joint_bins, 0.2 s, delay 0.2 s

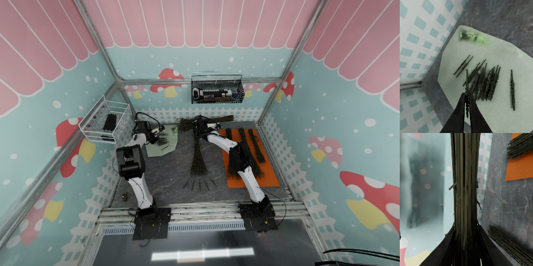R joints 37 140 124 -17 52 105, 579 -46 180, 88 -34 -34, -39 -8 -92, 37. L joints 10 116 86 -24 18 62, 519 348 94, 61 -19 -77, -70 -59 -41, 6. Camera -126 55 884, 65 -4 -76, -5 -100 2

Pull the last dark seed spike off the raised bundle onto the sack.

120 100 81 144 102 112 0 128 128 128 128 128 128 106
